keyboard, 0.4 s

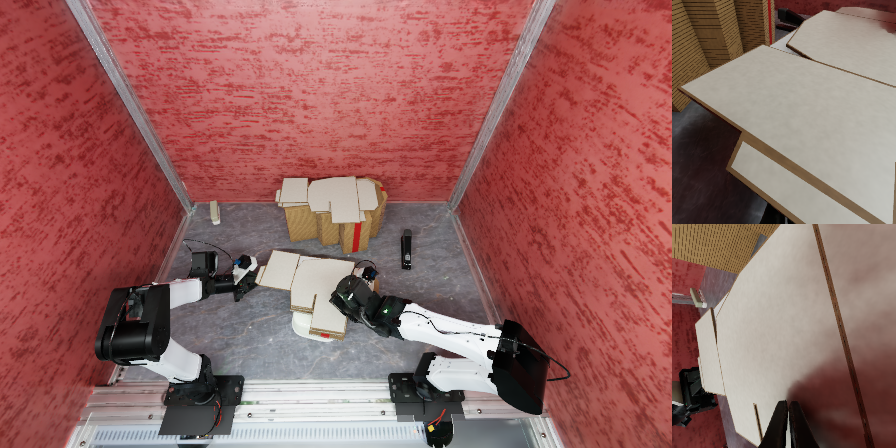R 9 764 376, -46 68 58, 65 70 -30, 0. L -227 809 449, 85 40 34, 38 -3 -92, 0. Camera 891, 1 76 65, 100 -1 0

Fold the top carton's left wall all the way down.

L> r1
